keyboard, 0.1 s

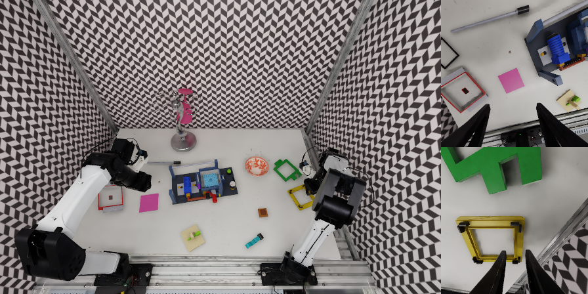R 410 847 425, -1 100 -1, 94 1 35, 32. L -326 713 394, 7 97 24, 97 0 -25, 72. Camera 880, -1 77 63, 100 1 0

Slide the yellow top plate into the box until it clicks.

R> f2 s1 L> x1
